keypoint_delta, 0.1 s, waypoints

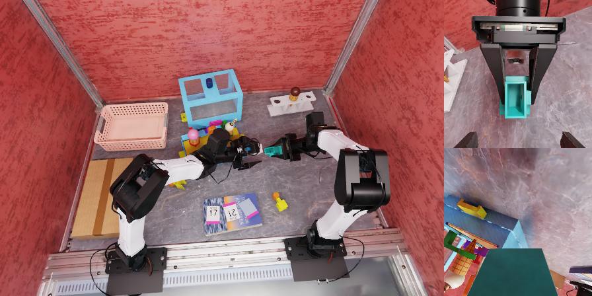R 185 797 475, -72 66 20, 14 42 -89, 30. L 111 758 447, 90 35 27, 12 39 -91, 62. Camera 887, -2 85 53, 100 2 0

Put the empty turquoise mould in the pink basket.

R499497501500502490497494510 L500501499501500498499496506
